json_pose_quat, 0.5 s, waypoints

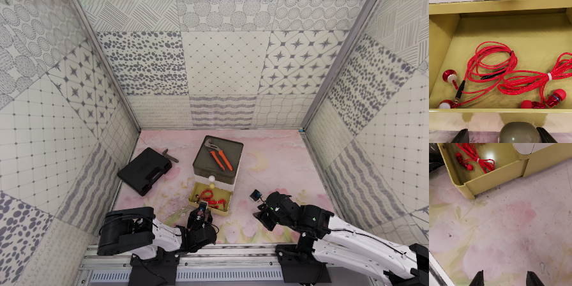R 135 -125 133, 39 44 -81, 74 -67 -1, 36. L 172 110 30, 85 -20 -50, -26 -96 -7, 55. Camera -101 57 878, 64 0 -77, -1 -100 0
{"right": {"position": [0.135, -0.125, 0.133], "rotation": [0.128, -0.870, -0.386, -0.278], "gripper": 0.036}, "left": {"position": [0.172, 0.110, 0.030], "rotation": [0.037, 0.855, -0.132, 0.500], "gripper": 0.055}}

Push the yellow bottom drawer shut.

{"right": {"gripper": 0.037}, "left": {"position": [0.233, 0.072, 0.042], "rotation": [0.089, 0.821, -0.132, 0.548], "gripper": 0.056}}
